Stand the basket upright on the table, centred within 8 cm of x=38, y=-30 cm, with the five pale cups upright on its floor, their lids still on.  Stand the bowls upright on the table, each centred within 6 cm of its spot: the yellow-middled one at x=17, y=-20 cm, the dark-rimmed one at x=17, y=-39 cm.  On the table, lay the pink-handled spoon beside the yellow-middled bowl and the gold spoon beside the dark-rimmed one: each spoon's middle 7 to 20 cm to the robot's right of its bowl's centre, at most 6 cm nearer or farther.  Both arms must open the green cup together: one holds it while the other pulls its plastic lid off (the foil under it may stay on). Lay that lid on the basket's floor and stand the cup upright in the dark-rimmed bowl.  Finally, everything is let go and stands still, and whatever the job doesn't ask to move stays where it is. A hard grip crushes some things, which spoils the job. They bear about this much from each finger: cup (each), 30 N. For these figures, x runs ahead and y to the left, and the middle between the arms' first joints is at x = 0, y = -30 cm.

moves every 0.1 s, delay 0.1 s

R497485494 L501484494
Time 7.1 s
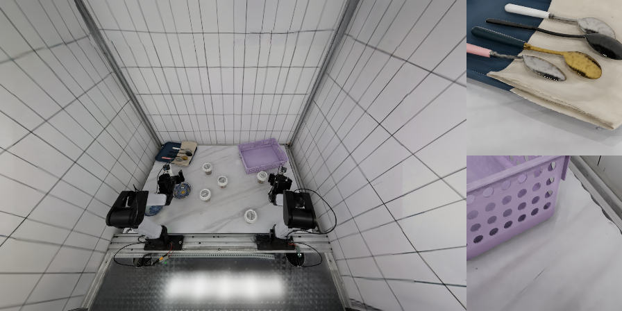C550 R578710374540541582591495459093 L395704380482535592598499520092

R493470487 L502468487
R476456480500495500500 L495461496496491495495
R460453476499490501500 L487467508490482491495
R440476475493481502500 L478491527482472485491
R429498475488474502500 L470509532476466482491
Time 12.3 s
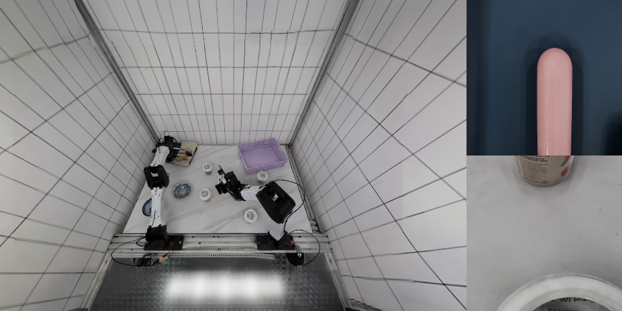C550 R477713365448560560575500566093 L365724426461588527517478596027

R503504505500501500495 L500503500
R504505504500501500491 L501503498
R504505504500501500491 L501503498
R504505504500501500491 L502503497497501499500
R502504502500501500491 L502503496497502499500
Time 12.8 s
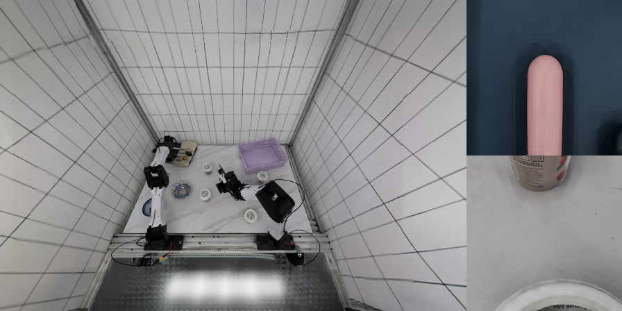C550 R477714366448560561576500565081 L365724427460587528517477596027

R501502500500500500491 L502504497497501499495
R501501499500500500491 L501506497498501499495
R501501499500500500491 L501505497498501499491
R501501499500500500495 L502505498499501499491
R501484499500500500495 L502505499499501499491
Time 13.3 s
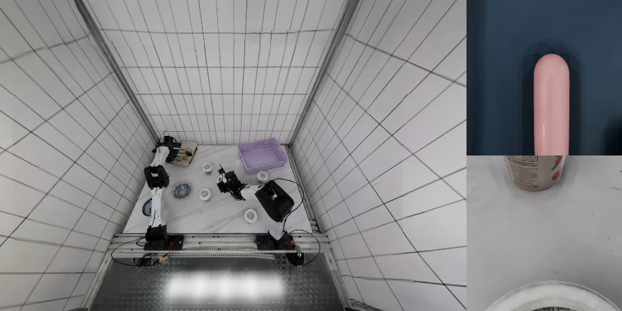C550 R478714366448560561576500565072 L365725426460588527518479596015

R501466499500500500495 L502505499499500499493
R506437503500500500506 L503504500499500498494
R509411509 L502504500499500499495
R522401523503505502500 L502503500499500499495
R537411530501509501500 L502504499499500499495
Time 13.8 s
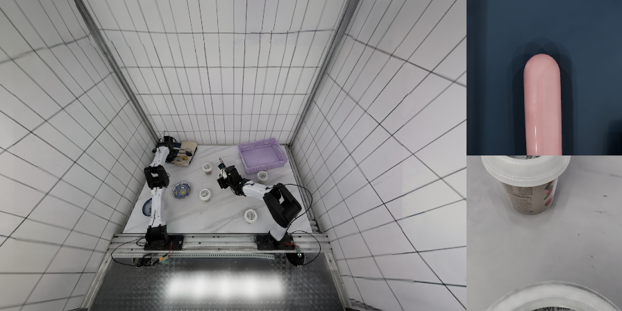C550 R479698369448559562577500564072 L365725426461588527518479596011

R555446537497517498500 L502485502503500500506
R566473542495523496500 L501466505507500500500
R570491545495525497500 L503437504511500501500
R570496551496525498500 L505408503516500502500
R570498556497525499500 L521397487511507502500
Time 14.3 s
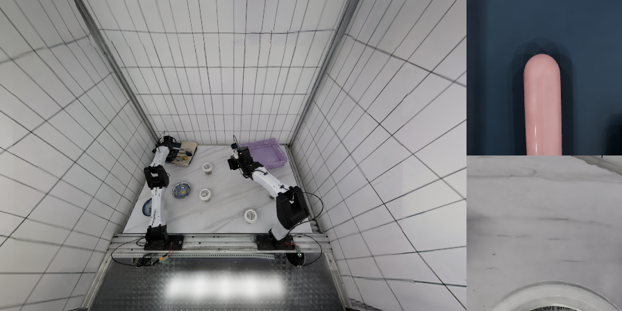C550 R500679388465559573590499544072 L365723425462588527518478596011

R570495558499525500500 L537396474506514502500
R569491558501526501500 L554422457502520502500
R568488557502526501500 L568450450501525503500
R568487558502526501500 L573472445501527502500
R569488557502526501500 L570474452505528502500
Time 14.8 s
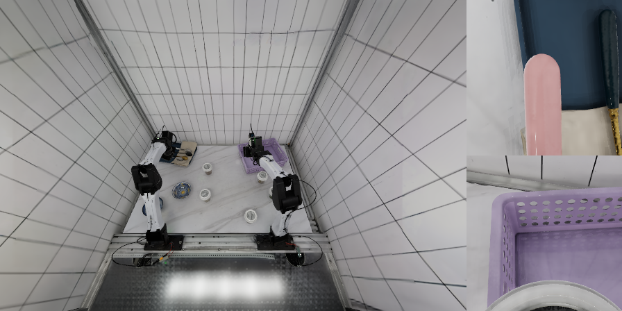C550 R531681415493561579599499510072 L386701404470591529539484591011

R571490557501527501500 L567470458509527502500
R572493555500528501500 L567468458510527502500
R570497552500530500500 L567468456510527502500
R569502548499532500500 L568472453509526502500
R556512534498524500500 L567476450507526502500
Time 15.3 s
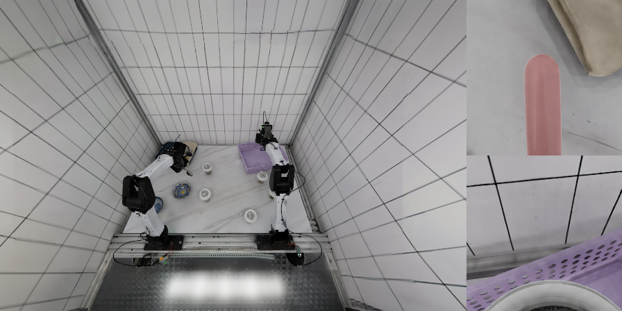C550 R558680443519558579597499477072 L414697381482591537569485570011

R545521522497516500500 L566478449506525501500
R527521502494509500500 L554480456506521501500
R514509496496506500500 L542482462505516501500
R504498492497504500500 L521485478505509501500
R501489495501503500500 L505487491505503501500
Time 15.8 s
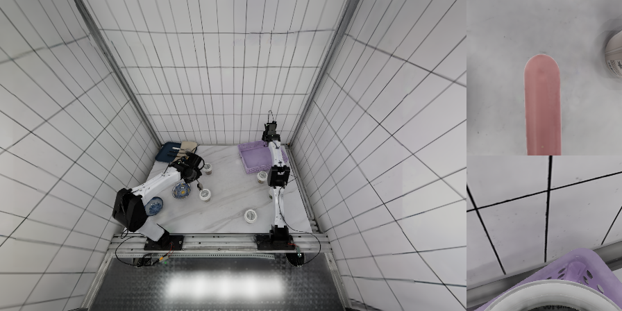C550 R570689449528561574594498466072 L439695363494591541588485546011

R500487497502503500500 L496488498505499501500
R500487498502503500500 L495487500506499500500
R500485498503503500500 L496487500506498500500
R499486499503502500500 L496487501506499500500
R498497499 L497487502506499500500
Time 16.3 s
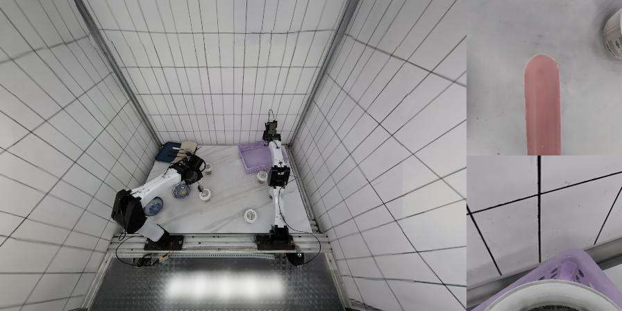C550 R571686449530560574593499463072 L438694362494591541588485545011

R497498500 L498491502504499500500
R497496500 L500496502
R498489501 L501500502
R500491500 L501500502
R501491500
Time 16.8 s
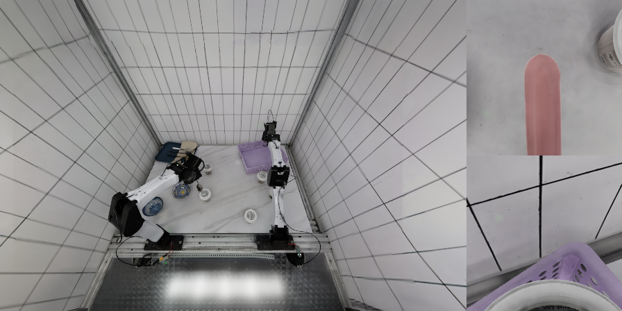C550 R570688448530561573593498463072 L437691363493589545587484546011

R501492500
R501492500
R501493500
R501495500
hold
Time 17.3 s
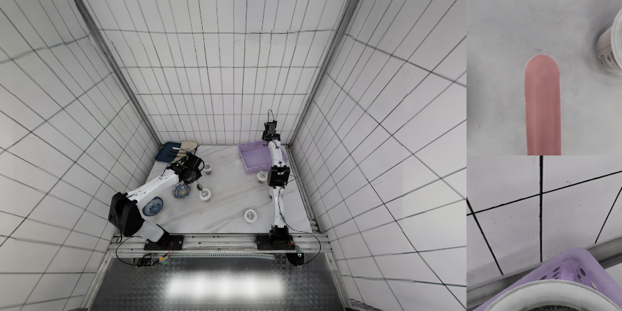C550 R570685449530560574593499463072 L437691363493589545587483546011

R501503500
R500504500
R501503500
hold
hold
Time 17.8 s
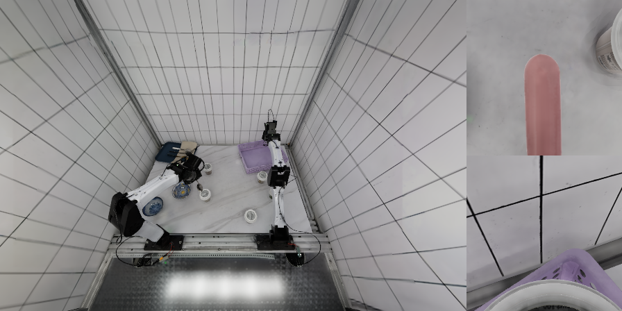C550 R570686449530560574593499463072 L437691363493589545587483546011

hold
R499519501 L515502488500505500500
R498537501 L529502475500510500500
R498556501 L549504456499518501500
R498556505503500500500 L558502444500521501500
R498542509506500500500 L561500439500523501500
R498527509508500500500 L559501438500522501500
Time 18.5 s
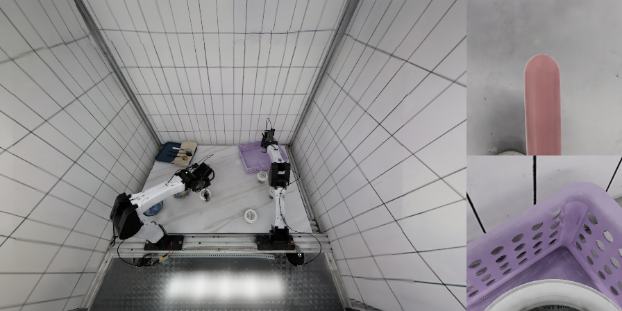C550 R570706446530565569593496463072 L456693349503589545595484525011

R499514510508500500500 L548523447500519502500
R498513508506500500500 L540545455500517502500
R498512505504500500500 L524566473500509503500
R498515503 L514571488501503502500
R498517500 L509554501503499498500
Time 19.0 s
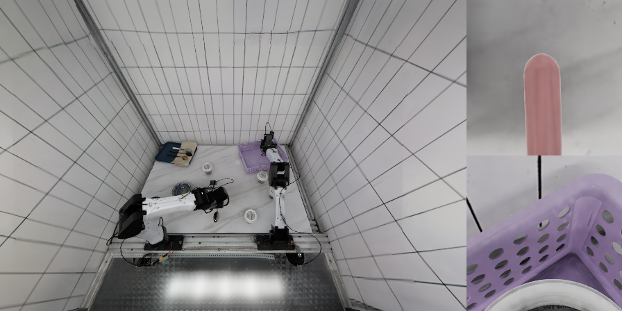C550 R570710448530560574593499463072 L474708328511591540599488499011

R498515500 L509537506504498495500
R498515499 L509521508504499494500
R498516499 L507515507504499496500
R498516498498500500514 L504512504503499498500
R498517498497500500512 L500511502
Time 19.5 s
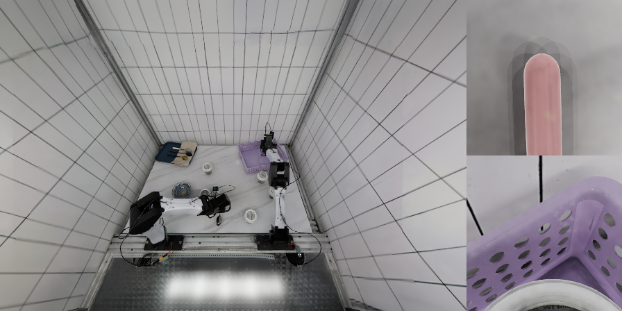C550 R570710449530558575593500463076 L477723328514590541599485499011

R498516498497500500508 L497508501
R498517497496500500500 L496505501
R498500496496500500500 L496504501
R498483495496500500500 L495504501
R493464477494497501507 L495504500500500502514
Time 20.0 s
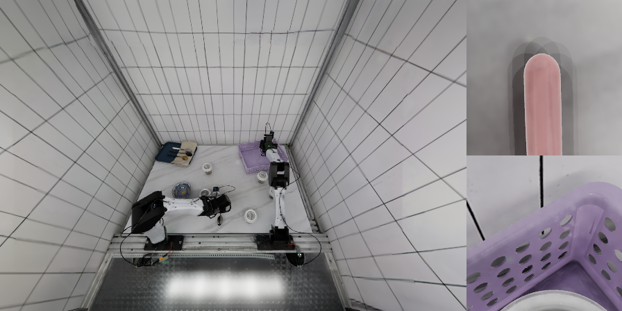C550 R570710448530559575593499463083 L477724329515589542599484500011

R489444460493494501507 L494504500500500502514
R482447435491490502500 L495504499500500502509
R476451423491487504500 L496504499
R472469416489484504500 L497486500
R470485416487483504500 L498469500
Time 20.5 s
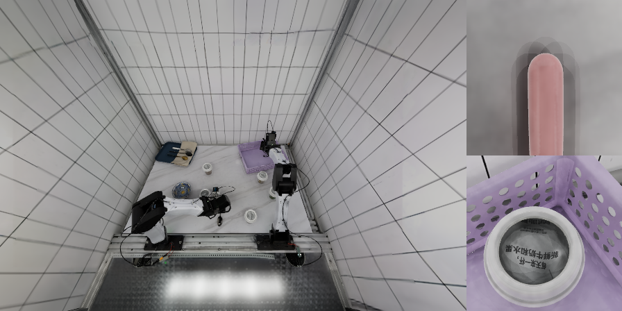C550 R566696428525566571595498469090 L476725328514589542599485500024

R470495414485482504500 L493442501
R470497412485482503500 L491417505
R470493412485482503500 L471414509499502497517
R470491411485482502500 L449426511496504499517
R471493410484482502500 L426456510491507500509
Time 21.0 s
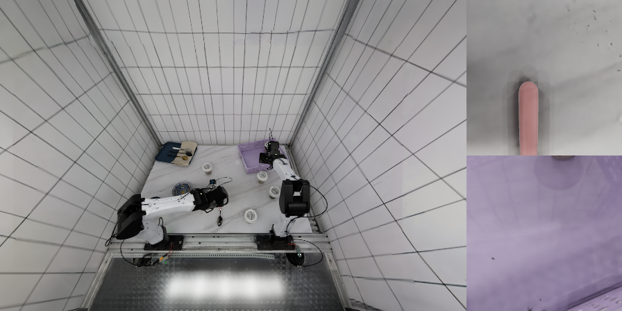C550 R556690391509578562599498488090 L471699333517588545598480502040

R472498406483482501500 L420475507489511500500
R476502417483485501500 L420488505488514498500
R480504428484487501500 L423497502488517497500
R487506453487491501500 L429498502488519495500
R493509470490494501500 L433497502489521493500
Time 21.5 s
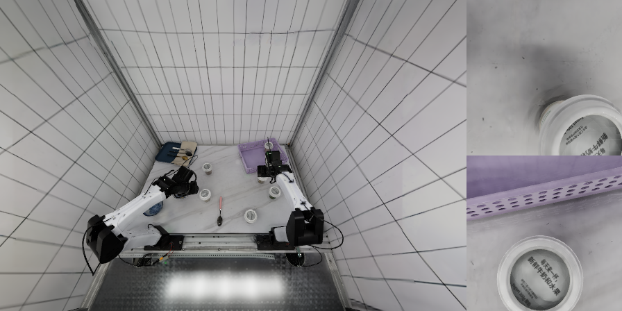C550 R548686364500585553600498503090 L433692342517592535598479507040

R495508482492495501500 L436494503491522491500
R496506487494496501500 L439489507493523490500
R496504489495496501500 L441486512495523489500
R496503490496497501500 L441485513496523489500
R497502492497497501500 L453486509498521489500
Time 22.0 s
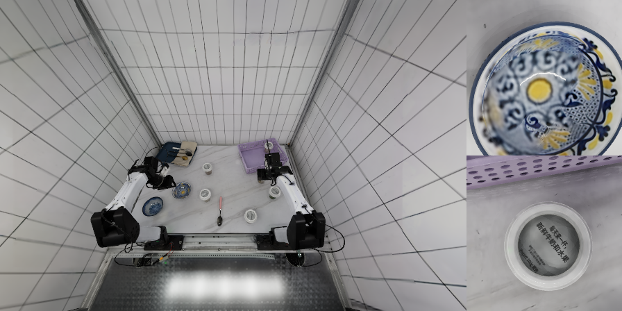C550 R548688362499587550600498505090 L402693348525595520597474502040

R498501494 L465486505499518490500
R498500497 L488486499501515491500
L503486497502511492500
L510488496502508493500
L510488498503505494500
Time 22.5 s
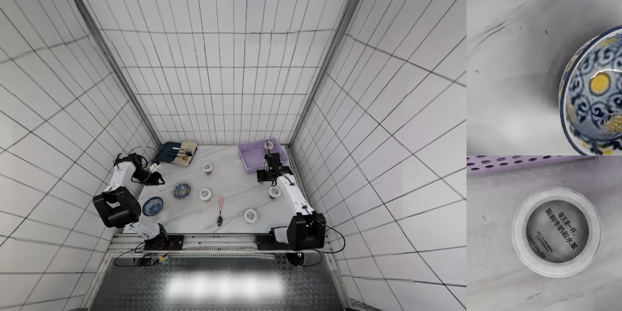C550 R547688360497588547600499508090 L388693350532594511595469489040

L509488500503503494500
L508488502503502494500
L507490502503501495500
L504493501502500497500
L502497499
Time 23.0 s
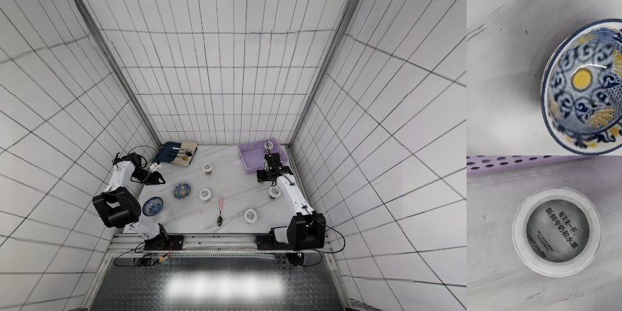C550 R547688360497588547600499508090 L390690350536592512593466486040

L501498499
hold
hold
hold
R502512508502501500500 L505513500
R502525515504501500500 L512528500
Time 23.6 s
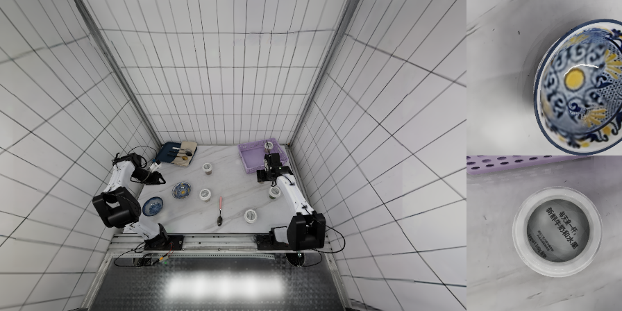C550 R547689360497588548600499508090 L390690350537592513592464486040

R503540524507502501500 L518545501
R504548534509502501500 L521553505
R503540536509502501500 L516546510502498502500
R503526536509502501500 L509537514504497502500
R503514534509502501500 L505530515504497502500
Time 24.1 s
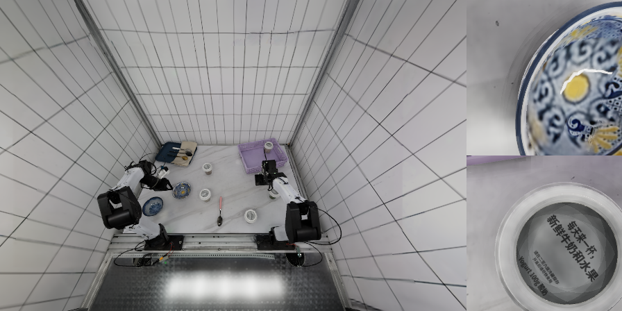C550 R546706364497587549600499508090 L398705348539592510592463486040

R503512531507502501500 L505531512503497502500
R504516524504502500500 L507531509
R504518519 L508531507
R505514515 L505526506499499501495
R505512512 L504522504499499501495
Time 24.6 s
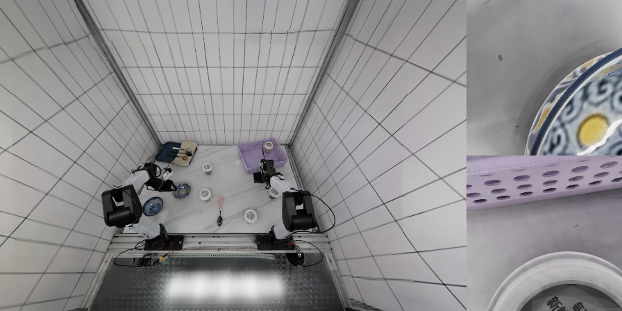C550 R546712373496584554600499508090 L400714351537592514592465486039

R505509508 L502517502499499501491
R505507506 L502514500498499500491
R505506504499502500495 L502512499498499500491
R505507503499502500495 L502512498497499500491
R505507503499502500491 L502511498497499500491
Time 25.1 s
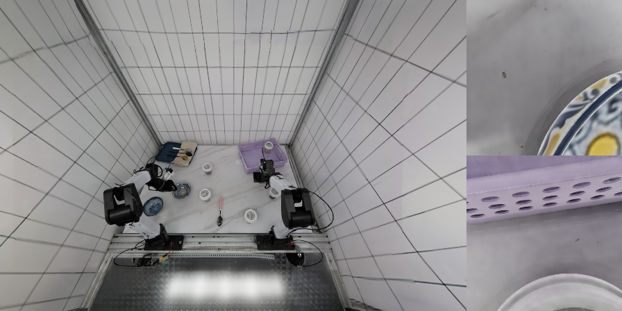C550 R546713375496583556600499508087 L400716353537592515593465486024

R505507503499502500491 L502511497497499500491
R504505502499501500491 L502509497498499500491
R503503501499501500491 L501506498499500501493
R501500501500500501491 L500502500499500501495
R500499501500500500491 L499501501500500501495
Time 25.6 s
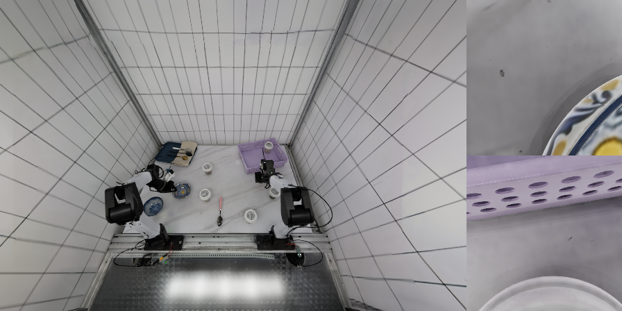C550 R547715375497584555600499506072 L401718352537592514593465487006

R500499501500500500491 L499500500500500501495
R501499501500500500495
R501482501500500500495
R501466501500500500495
R502439504501500500506 L500482500500500500506
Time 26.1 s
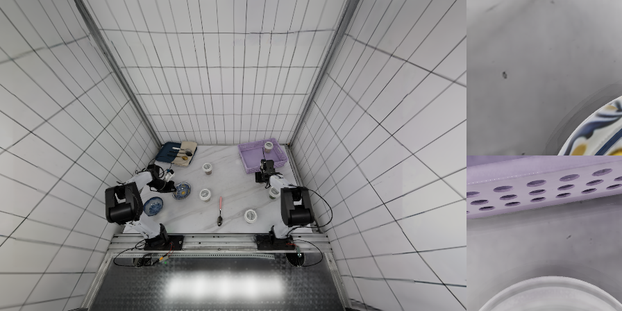C550 R547714375497585553600499506072 L401719352537592514593465487004

R503416507 L500466499
R510406515503499500500 L505439495
R516409519 L511416493
R527439531498497500500 L528416475502501499500
R534472541494496500500 L543430456500502498500
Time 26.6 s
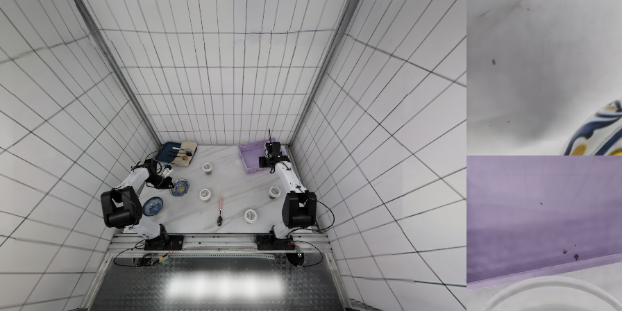C550 R553677388498579561600499504072 L402700353534593517594468485004

R538502550491494500500 L557460436496502497500
R538510554492493500500 L561480430494501496500
R535506558496491500500 L561496429494499497500
R533500560499491500500 L559500435495497498500
R523506544499492500500 L552516446498495498500
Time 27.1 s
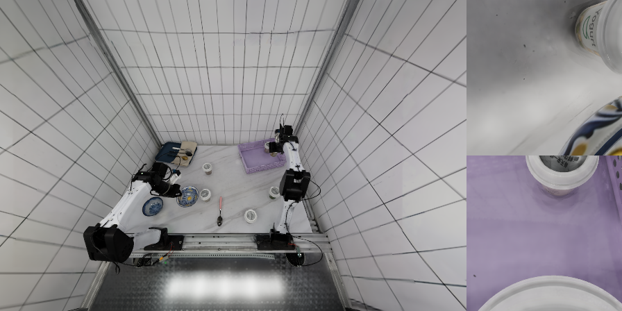C550 R571681412498583555600499505072 L425691329536593510591467476004

R513518526498493501500 L545531457499493498500
R500519502495494502500 L528541479500490498500
R494508497497495502500 L517539499503489497500
R492494498500496501500 L511520516507489495500
R492489500502496500500 L511503519509493494500
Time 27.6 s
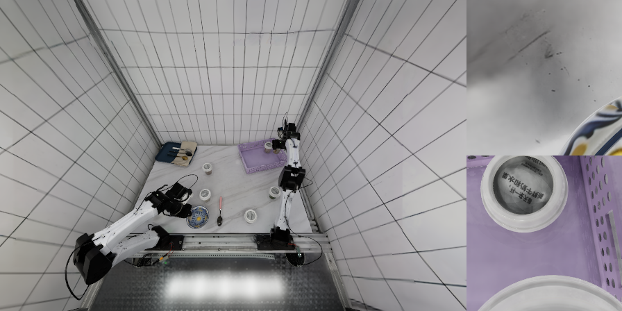C550 R578688422495585553600500509072 L437708309531595502593470480004

R493489500502497500500 L511491518509496493500
R494492500502497501500 L510490514507498494500
R495493500 L508491510506499495500
R497493500 L507492508505499496500
R498494500 L506492507504499496500
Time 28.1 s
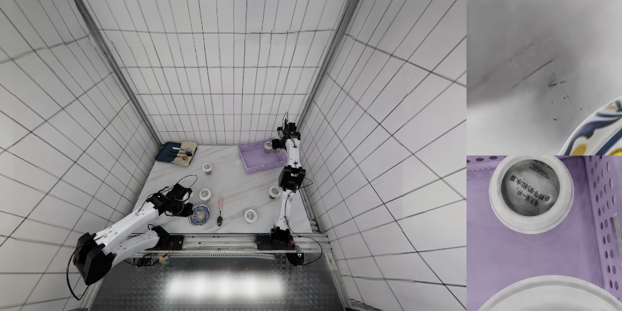C550 R577687422493584553599501511072 L439708313535593508593467482004

R499494500 L504494505503500498500
R500494500 L502496503
R500494500 L502497502
R500494500 L501497502
R500495500 L501497502
R500495500 L501497502
R500495499 L501497502
R500496499 L501498501
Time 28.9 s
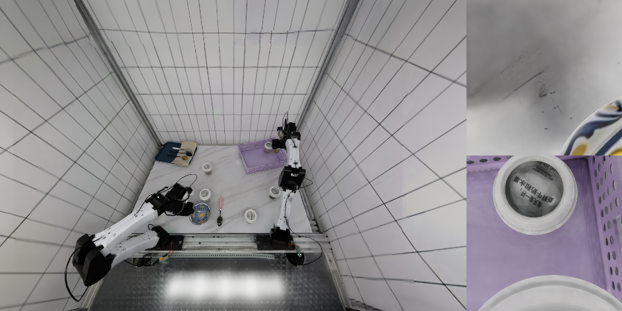C550 R577687422493584554599501511072 L440707314536593511592466481004

R500496500
R500496500
R500498500
hold
hold
hold
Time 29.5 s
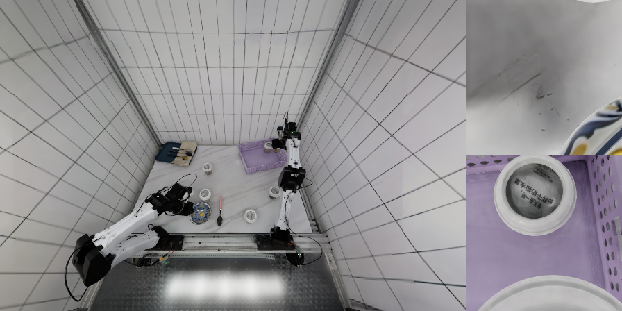C550 R577685422493584554599501511072 L440706314536593511592466481004

hold
hold
hold
R503520499 L499512500
R506538498 L499523500
R505555499 L499531499
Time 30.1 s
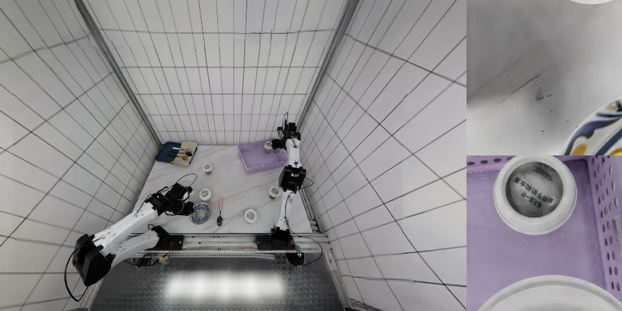C550 R576688421493585553599501511072 L440707314537592512592466481004

R505558508503500499500 L498534497
R506547513506500498500 L499527499
R506533514507500498500 L500521501
R506519514507500498500 L500516501
R505513512506500498500 L500515499
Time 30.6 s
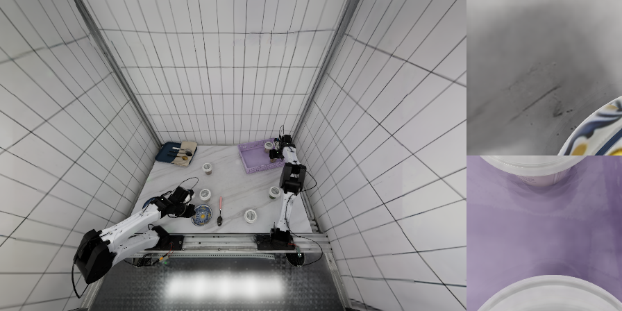C550 R576710419492586551599502511072 L440716314537592511592466481004

R505512508504500499500 L499512498
R504513504 L498511497
R503511502 L497510496
R503509502 L496510495
R503509501 L496510494498500501523
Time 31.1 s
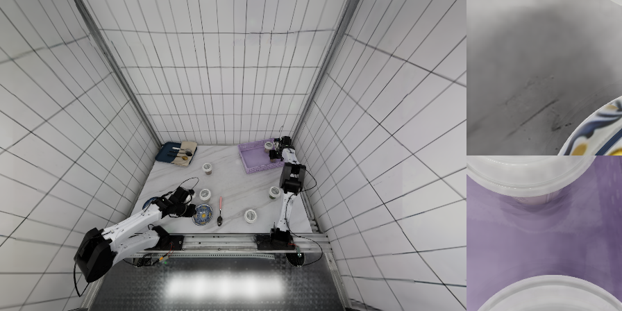C550 R577711421493583555599501511072 L441716315537592513592465480004

R503510500 L496510495498500501523
R503510499499500500514 L496509494497500501514
R502510499498500500512 L496507494497500502500
R502511498498500500508 L493488494
R501511497 L490469494
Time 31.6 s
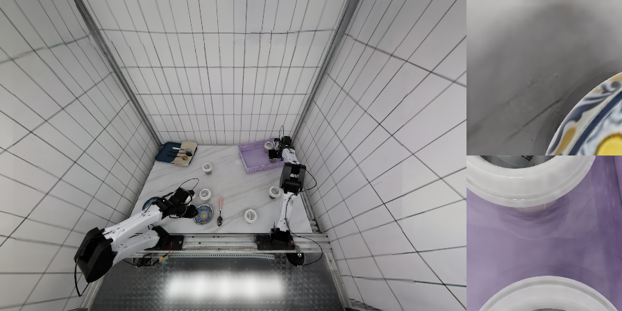C550 R577711422494582556599500511084 L441718314537592512592465481026

R501494496 L500442499
R500476496 L511423504
R499457477498496500507 L529438507504512501540
R497444459500493500507 L538463506509522503540
R495457430500488501500 L552490511512528505537
